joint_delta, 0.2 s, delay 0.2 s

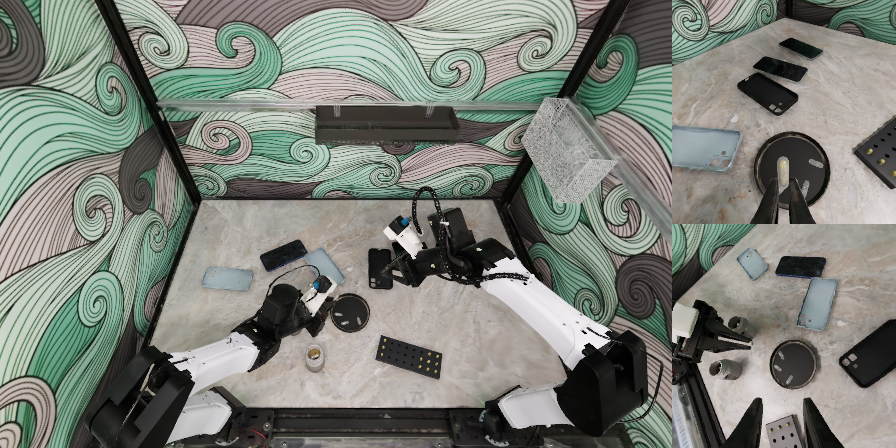R joints 25 82 69 -39 -32 -7, 294 -65 232, 26 70 -67, 75 -58 -32, 30. L joints -34 72 20 24 15 7, 262 73 126, 57 -70 -44, -77 -63 -1, 10. Camera -135 62 908, 64 0 -77, 0 -100 0

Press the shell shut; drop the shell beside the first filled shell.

R453493501501499500501 L641442600113612695497
